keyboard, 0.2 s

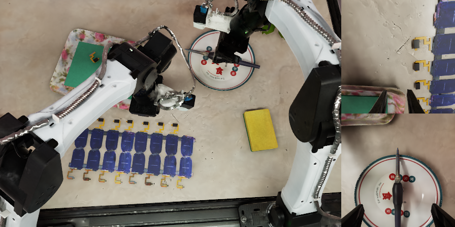R 143 655 378, -33 94 7, 26 2 97, 92. L -36 699 218, 14 99 -3, -18 -1 -98, 31. Camera 750, 2 96 27, 100 -2 0

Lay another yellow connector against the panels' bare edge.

L> a22 r1 w16 e3 j1
